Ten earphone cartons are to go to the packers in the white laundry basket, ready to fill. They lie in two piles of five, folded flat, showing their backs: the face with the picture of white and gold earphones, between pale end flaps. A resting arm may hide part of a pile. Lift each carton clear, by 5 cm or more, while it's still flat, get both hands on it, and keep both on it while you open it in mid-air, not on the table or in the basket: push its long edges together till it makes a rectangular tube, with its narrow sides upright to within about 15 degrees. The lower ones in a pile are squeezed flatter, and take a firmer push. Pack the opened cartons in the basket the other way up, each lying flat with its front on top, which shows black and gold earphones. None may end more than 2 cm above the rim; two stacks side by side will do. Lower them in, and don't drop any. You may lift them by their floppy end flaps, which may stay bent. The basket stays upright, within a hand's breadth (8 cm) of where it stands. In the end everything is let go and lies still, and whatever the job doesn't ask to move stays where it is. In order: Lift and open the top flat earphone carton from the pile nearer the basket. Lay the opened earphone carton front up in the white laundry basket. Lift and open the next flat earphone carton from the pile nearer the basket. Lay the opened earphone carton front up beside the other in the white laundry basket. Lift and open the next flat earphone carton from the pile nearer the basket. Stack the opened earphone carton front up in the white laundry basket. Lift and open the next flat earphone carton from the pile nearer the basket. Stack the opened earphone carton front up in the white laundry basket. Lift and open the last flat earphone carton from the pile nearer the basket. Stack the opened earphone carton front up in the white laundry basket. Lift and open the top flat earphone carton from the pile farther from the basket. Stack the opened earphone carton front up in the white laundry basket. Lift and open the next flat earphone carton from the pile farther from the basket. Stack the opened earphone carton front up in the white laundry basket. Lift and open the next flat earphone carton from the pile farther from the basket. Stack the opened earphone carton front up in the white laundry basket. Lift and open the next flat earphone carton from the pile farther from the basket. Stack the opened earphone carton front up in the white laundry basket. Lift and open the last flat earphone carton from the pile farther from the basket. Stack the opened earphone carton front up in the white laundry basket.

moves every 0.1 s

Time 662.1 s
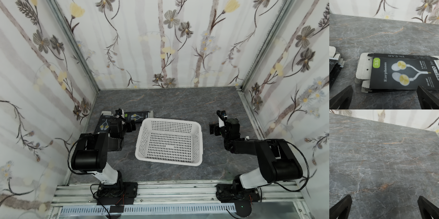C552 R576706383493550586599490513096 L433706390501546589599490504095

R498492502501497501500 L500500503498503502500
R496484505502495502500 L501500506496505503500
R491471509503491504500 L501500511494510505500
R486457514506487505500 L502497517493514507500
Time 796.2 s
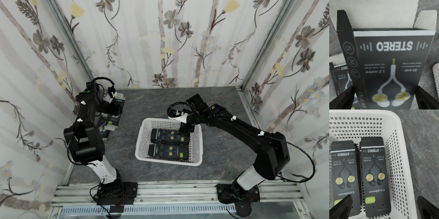C552 R513680361445580524524488596094 L422682391525588541594489467089

R490475511506500523500 L540458509521511490500
R490475511506499523500 L541458509521511489500
R490475511506499523500 L539459507520510489500
R490474511506498524500 L541457507521511488500
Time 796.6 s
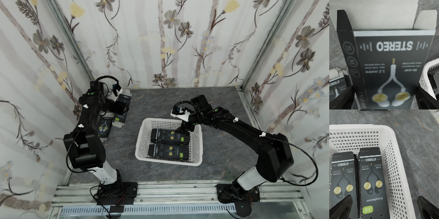C552 R511679364434571525527491596094 L434675391536579549589486457089

R490474511506497525500 L542456507522511487500
R491474511506497523500 L539460506520511487500
R491475512506496524500 L540459505521512486500
R490476512506495525500 L542458504522512485500
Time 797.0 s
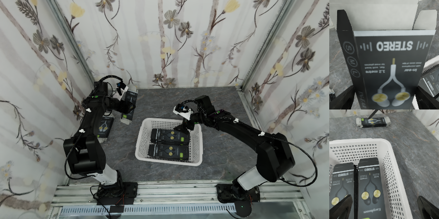C552 R510677367422558525528496596094 L445669392550568554583481447089

R492479510505495522500 L537461503520511487500
R492482511504494522500 L540459502521513486500
R492486512503493523500 L542457502522514485500
R494489510503494519500 L535462500520512487500
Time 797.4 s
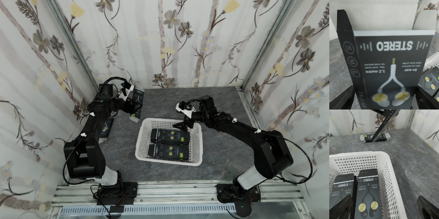C552 R509676370413543523526501597094 L457665391563555555575478437089

R496490510502493520500 L538461498521513485500
R496486510503493521500 L540459498522515484500
R498485508504494518500 L532462498520512487500
R500487507504493517500 L535462496521514486500
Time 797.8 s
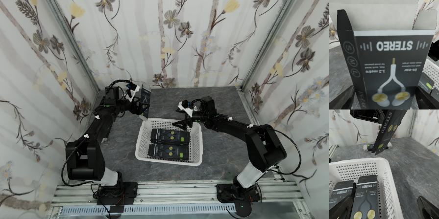C552 R508677374407530519522507597094 L468662390575541553565475428089

R500484507504492518500 L537462495522515484500
R501486509504491519500 L541464491523518482500
R503488509504491519500 L542463490523519482500
R504485506505491518500 L537465491523519483500
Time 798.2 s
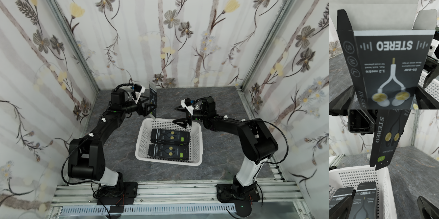C552 R508677378402516514516512598094 L480660388586523545550476417089

R505482505506490517500 L534470492521518484500
R505480503507491515500 L529473491520517486500
R506480503507491514500 L526475489519517487500
R506478503508492512500 L523475489519516489500
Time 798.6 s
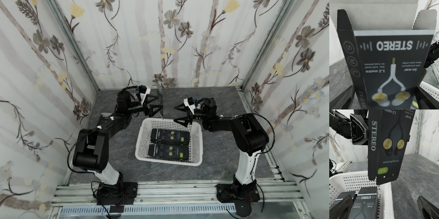C552 R508677379400503507507514599094 L490659386594508532533478408089

R506476503509493511500 L520478488518515490500
R506476503509494509500 L518481488517514491500
R506479503508495507500 L515483488516513492500
R505484502507497505500 L509483490514510494500
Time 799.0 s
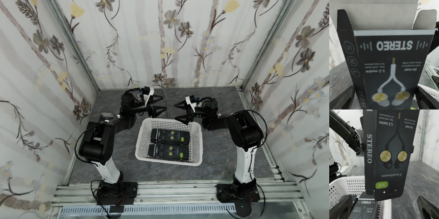C552 R509674380400495501500511599094 L496659384598498520520483403089

R506487502507497504500 L507483491514509495500
R506489503506498504500 L506483492513508496500
R505490504506498503500 L506485494512507497500
R505491504505499503500 L507486495512508497500
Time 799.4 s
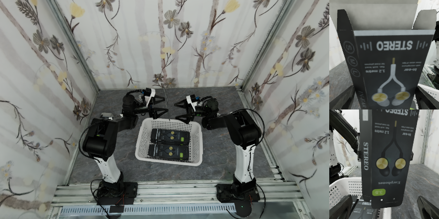C552 R509672381400493498497510599094 L498659383599495513512486402089

R505491504506498503500 L507484495513508497500
R505492504505499502500 L505484497512506497500
R505493504505499502500 L504485496512506498500
R505493504505499502500 L504485497512507498500
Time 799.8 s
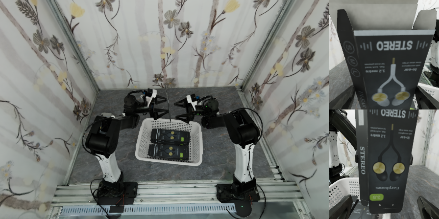C552 R509671381400492495495508600094 L499660381600494506506489401089

R505493504506499502500 L503485498511506498500
R505495504505500501500 L502487498510504498500
R505496503504500501500 L500487498509502498500
R505495503504501501500 L500486499509501498500
